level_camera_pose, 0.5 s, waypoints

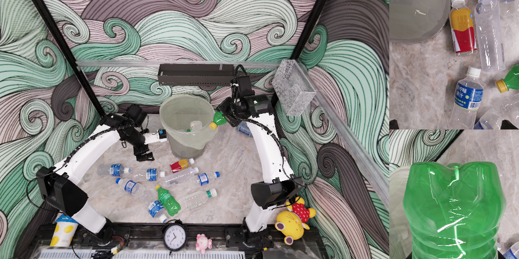R 128 525 528, -20 76 61, 68 56 -47, 59. L -196 664 437, 31 94 16, 26 8 -96, 93. Camera 879, 0 76 64, 100 0 0
R532631382480576561568556453059 L451666359531594516526508404093

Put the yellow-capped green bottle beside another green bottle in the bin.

R526627385474572565570560462052 L446677353525597505511503401093
